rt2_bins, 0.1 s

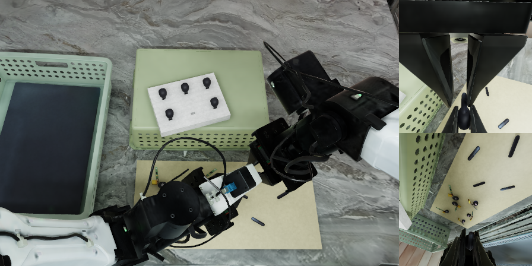R 211 -122 136, 0 38 -93, -85 -49 -20, 18. L 199 -104 119, 51 -81 -29, -86 -48 -18, 14. Camera 4 9 712, 43 -6 -90, -3 -100 6

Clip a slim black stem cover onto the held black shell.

0 128 127 129 128 128 128 205 127 129 127 128 128 128 255
